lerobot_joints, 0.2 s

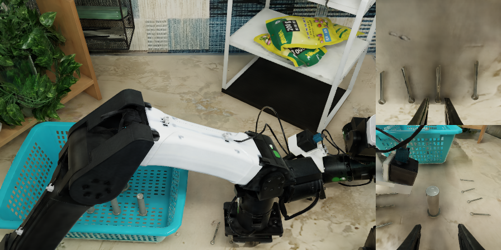R joints -8 102 35 -21 -69 -90, 248 -178 44, 11 93 -36, 99 -12 0, 50. L joints -75 128 95 -58 -1 -74, 112 -101 13, -1 0 -100, -1 -100 0, 23. Camera -244 0 713, 69 2 -72, 2 -100 -2
{"right_j1.pos": -7.7, "right_j2.pos": 102.2, "right_j3.pos": 35.4, "right_j4.pos": -21.4, "right_j5.pos": -69.3, "right_j6.pos": -89.8, "right_grip.pos": 54, "left_j1.pos": -75.0, "left_j2.pos": 127.5, "left_j3.pos": 95.5, "left_j4.pos": -57.8, "left_j5.pos": -1.1, "left_j6.pos": -74.5, "left_grip.pos": 25}

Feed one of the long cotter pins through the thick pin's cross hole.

{"right_j1.pos": -7.7, "right_j2.pos": 102.2, "right_j3.pos": 35.4, "right_j4.pos": -21.4, "right_j5.pos": -69.3, "right_j6.pos": -89.8, "right_grip.pos": 53, "left_j1.pos": -75.0, "left_j2.pos": 127.5, "left_j3.pos": 95.5, "left_j4.pos": -57.8, "left_j5.pos": -1.1, "left_j6.pos": -74.5, "left_grip.pos": 23}
